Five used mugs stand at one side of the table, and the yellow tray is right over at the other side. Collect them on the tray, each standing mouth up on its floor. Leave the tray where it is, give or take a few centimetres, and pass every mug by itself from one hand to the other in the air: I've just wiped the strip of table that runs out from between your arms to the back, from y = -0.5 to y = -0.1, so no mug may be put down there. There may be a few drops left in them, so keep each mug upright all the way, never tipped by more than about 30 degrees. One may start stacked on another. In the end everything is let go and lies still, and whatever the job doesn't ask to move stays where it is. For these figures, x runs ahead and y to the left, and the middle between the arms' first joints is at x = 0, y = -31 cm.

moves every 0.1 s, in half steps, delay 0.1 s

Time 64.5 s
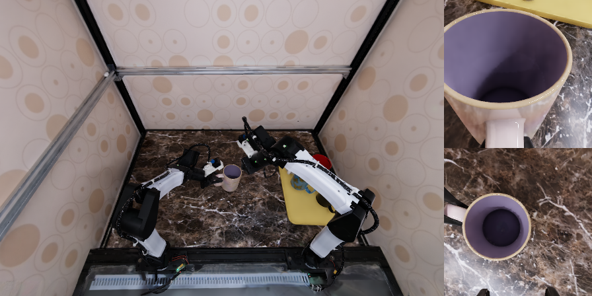C550 R527660360472588539584503555039 L502689361585551512518494402017

R506500506504504493500 L515454505514512484490
R505502504 L509468499508508488490
R503502503 L506484496504506493490
L502494494
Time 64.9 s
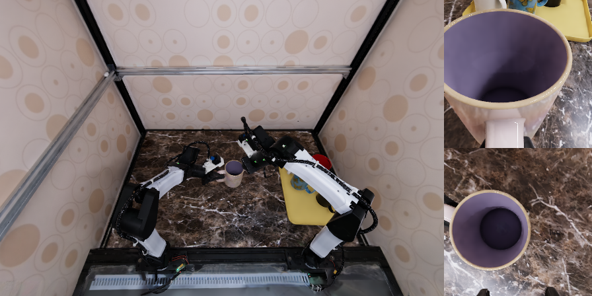C550 R528660360475588541585499553038 L504684362589544511513499401017

L499496496
hold
hold
hold
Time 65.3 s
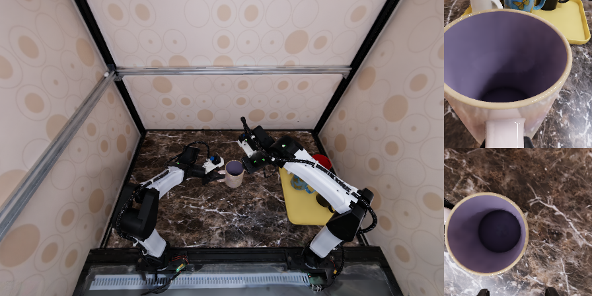C550 R528660361476588541585499553038 L505684362590543510512499401017

hold
R486512523504498506500
R474522548508498509500
R464548564508498509500
R463574568506498506500
R470590558501498503500
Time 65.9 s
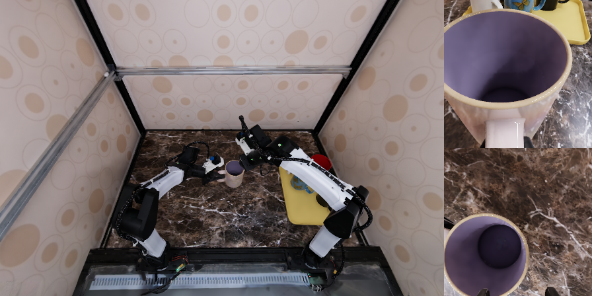C550 R525665367474586544585499552038 L505683362590543510512499401017

R474588546 L498504499
R480568534499496502500 L498506499
R486556523498496499500 L500506500
R492534512 L500506500
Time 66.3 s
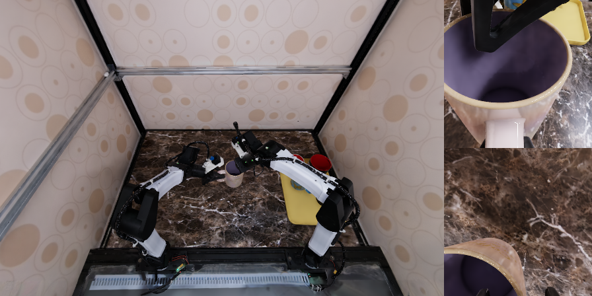C550 R522677372476587542586499552038 L505683362590543510512499401017

R499524504 L500504500
R502518501 L498504499
R503514499 L498504499
R502510501 L500504500
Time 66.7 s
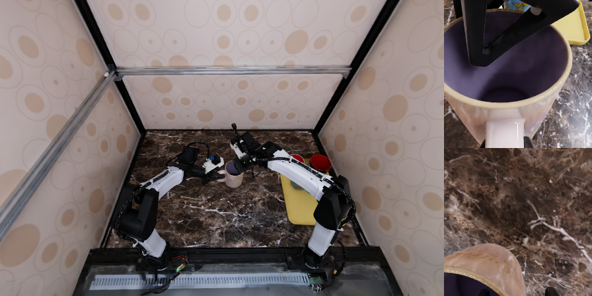C550 R522679373476588542585499552038 L505683362590543510512499401017

R502510501 L500504500
R503510499497498501462 L500504500
R503510499497498501462 L497504501
R503508499498498499484 L499504502
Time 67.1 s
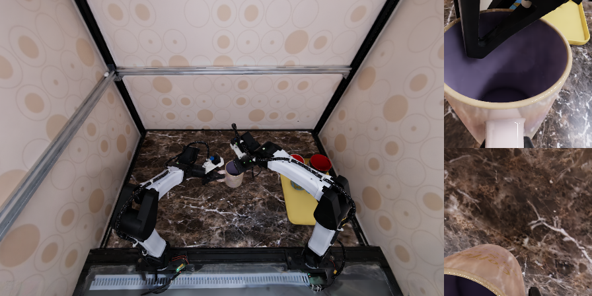C550 R522679373476588542585499552011 L505683362590543510512499401017

R501506498497498501490
R501504496498498499490
R501504496498498499490
R501502496
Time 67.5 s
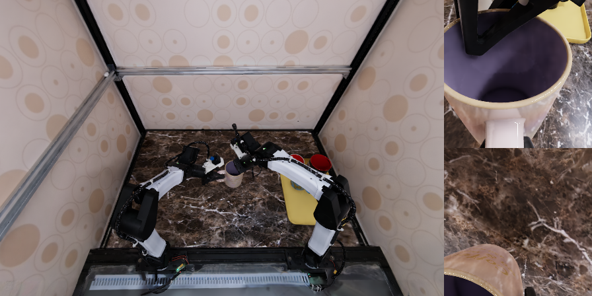C550 R522680373475587542585499553011 L504683362589544511513499401017

R501502496
R501502496
R501502496
R501502496
R501502496
R501502496
R501502496
R501502496
R501502496
R501502496
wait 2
L500500500501500498534
L500498500501500498534
L498506493497502501527
R489484513506504506490 L492522485489500509500
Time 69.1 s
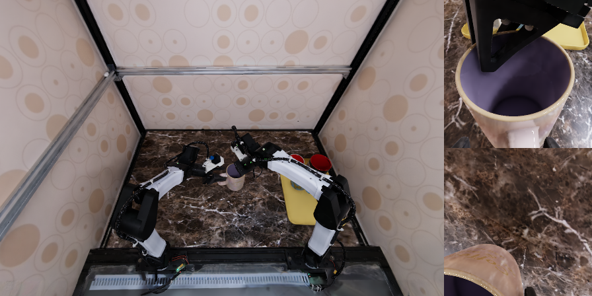C550 R524683370479591536584498555011 L506681362592539510510503400049

R485476520511504510490 L468526475486502510500
R485474520511504510490 L446526467484502511500
R485474520511502510490 L411520475482492515500
R485476518510502509490 L392510483482482517500
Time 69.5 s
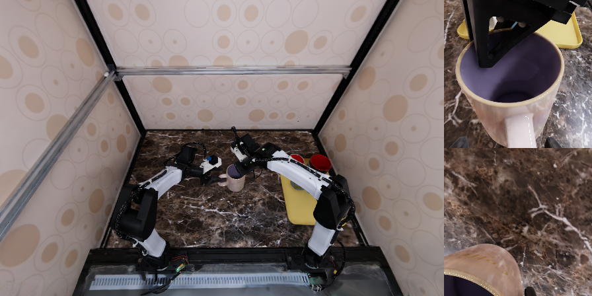C550 R523682371477590537584498555011 L500682361592539509509501400050

R513478506508500507490 L384496500482460522500
R540480492506496506490 L385490510480442523500
R593482474505496504490 L390490508477432526500
R637478455504494501490 L388506501470426528500
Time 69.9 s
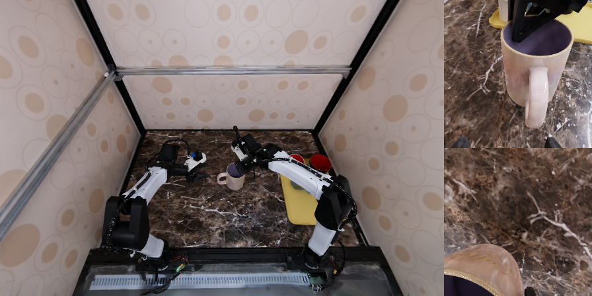C550 R528684371476589538584500554011 L483673364586542529530504405050

R657472445506494502490 L388520501464426526500
R656472442505490504490 L386526500462426525500
R647486437503486503490 L397528500463432522500
R642502433499482502490 L406528496467440518500
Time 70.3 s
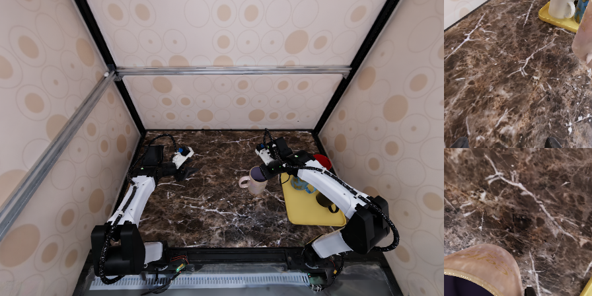C550 R556679365476588542586499551011 L469668366571548552557503418050

R638514426497480501490 L428526495472454516500
R633520422496478501490 L441524495477464513500
R631522421497478501490 L460524495479474512500
R626526424499478502490 L470522496484480511500
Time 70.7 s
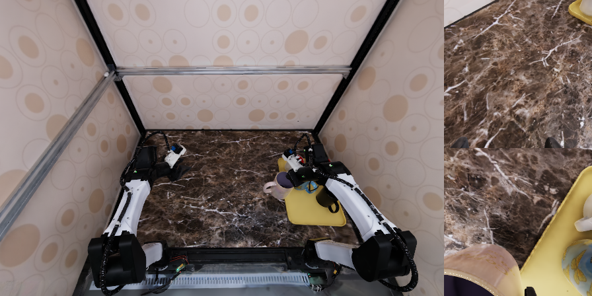C550 R584680357478587544587497550011 L462667366563552558568500427050

R615532426497484503490 L476520496486484510500
R601536430496488505490 L477520494486486510500
R568534442493494508490 L477520494486486510500
R545530454492500512490 L477520494486486510500
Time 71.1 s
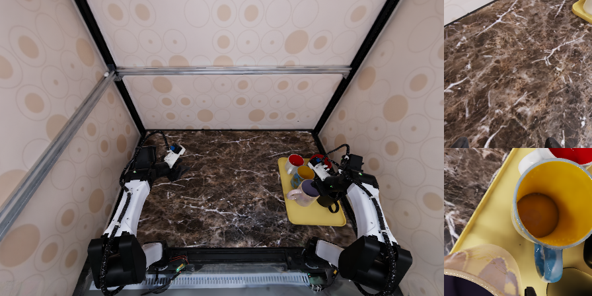C550 R609683349484587546590493543011 L462667366562552559569500427050

R506522468491496514490 L477520494486486510500
R480520477490492518490 L478518497488488511500
R467518479492490518490 L482514498491490510500
R467516479492492518490 L488512498494492506500
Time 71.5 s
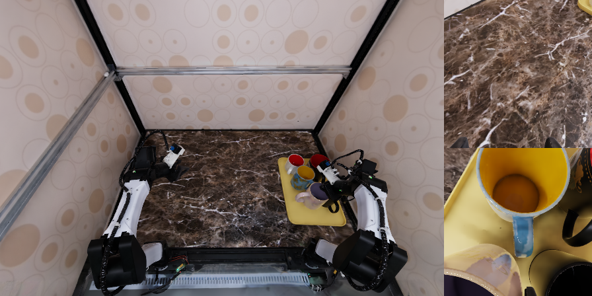C550 R613684348485587547590492543011 L460669365558556559572499430050

R469516479490494518490 L494510500495496503500
R471518478490494518490 L498506499
R473516479491496516490
R480514483492498512490
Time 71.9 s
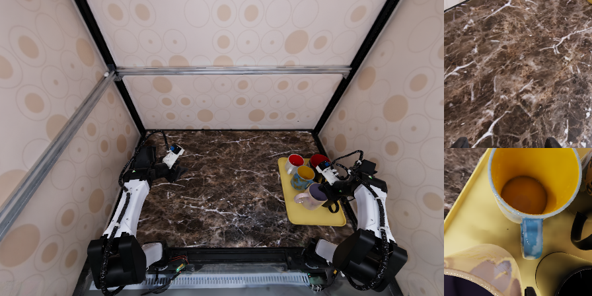C550 R611685347480587545589497545011 L459670365556559559573499432050

R489506490496498507490
R495502496
hold
hold
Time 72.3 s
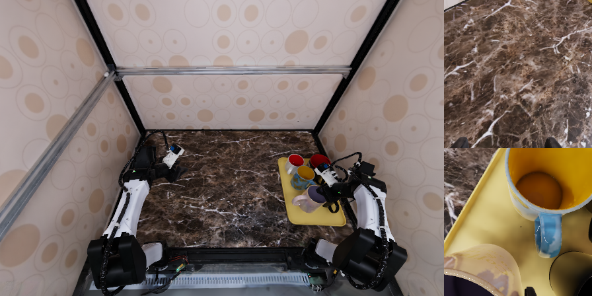C550 R609686345477587543589501546011 L459670365556559559573499432050

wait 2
R505518510497502495490
R510538520496504488490
R508550520497504491490
R510554516499502489490
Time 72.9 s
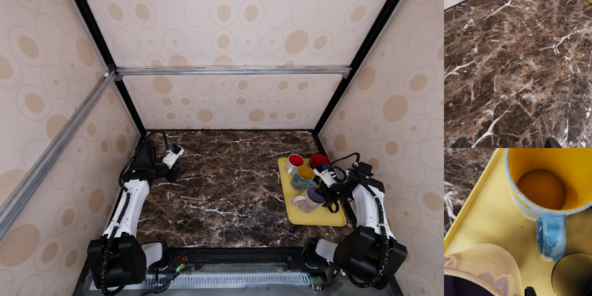C550 R608691346476588541588502547011 L459670365556559559573499432050

R512544508501504492490
R511536504501504492490
R509522503498504493490
R510512501498504493490
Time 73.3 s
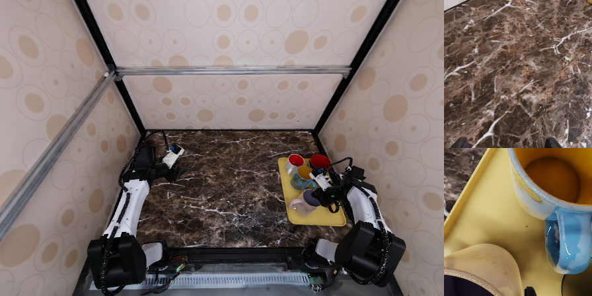C550 R608698345476589540588503547011 L459670365556558559573499432050

R511504504498504493490
R511504504498504493490
R509502503498504493528
R509502503498504493528
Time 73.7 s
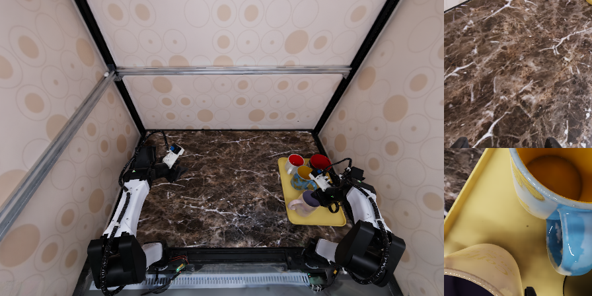C550 R608698345476588540589504546016 L459670365556558559573499432050

R508504496496504494521
R505506491493502496500
R501488479489500496500
R496470469485500499500
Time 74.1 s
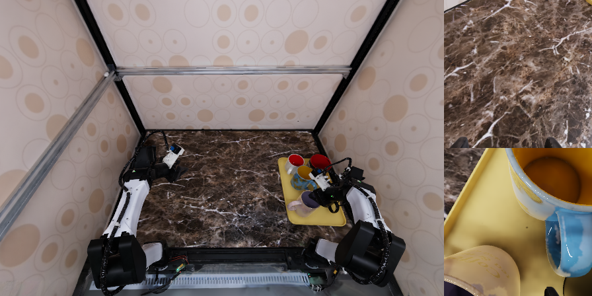C550 R607698345475589539589504545037 L459670365556558559573499432050

R497436470485500499500
R501410471488500498500
R505396478493500496500
R504398482494500494500
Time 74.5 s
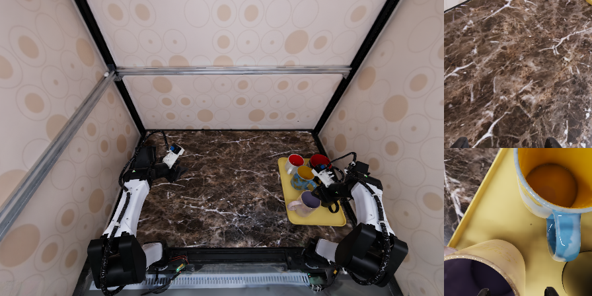C550 R607685345475589538589506545037 L459670365556558559573499432050

R508420488498500493500
R512440496501500492500
R509474492496500492500
R508492490494500494500
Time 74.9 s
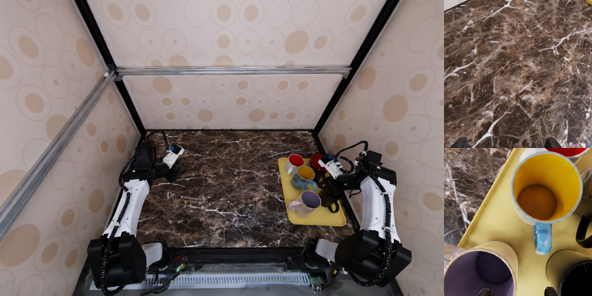C550 R608672347477588542589501545037 L459670365556558559573499432050

R508502490493500496500
R508504490493500496500
R509502492494500494500
R509502492496500494500
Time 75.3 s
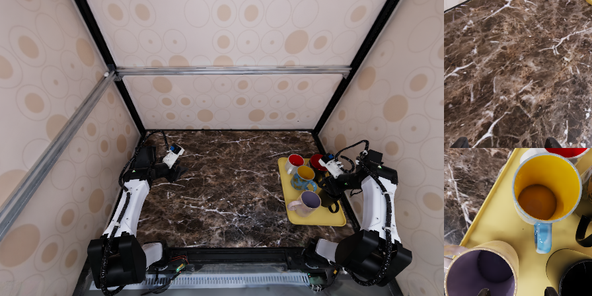C550 R608673346477588541589503545037 L459670365556558559573499432050

R508500494496500494500
R508500496
R505500497
hold
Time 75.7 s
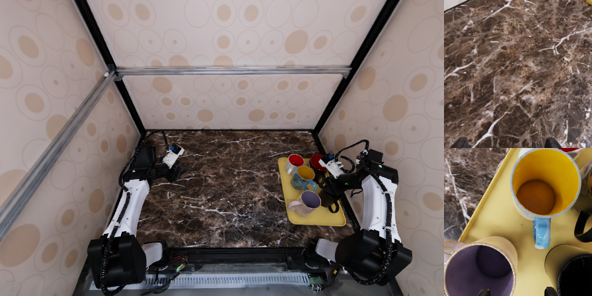C550 R609672345479589540589501545037 L459670365556558559573499432050

hold
hold
hold
hold
